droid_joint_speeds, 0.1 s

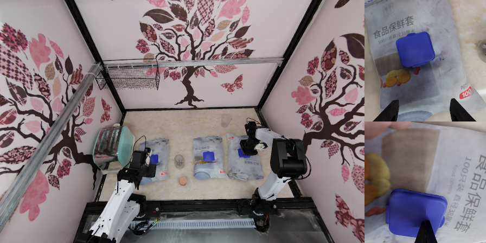R joints -3 101 62 -51 0 79, 298 -322 44, -1 0 -100, -99 -12 1, 0. L joints -10 44 29 -46 0 -1, 196 270 103, 49 -8 -87, -16 -99 0, 62. Camera -139 61 914, 64 1 -77, -2 -100 -3

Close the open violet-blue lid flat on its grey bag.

[0.00, -0.17, 0.35, -0.58, 0.00, 0.00, 1.00, -1.35, 0.70, 0.51, -0.47, -0.30, -0.78, 0.28]
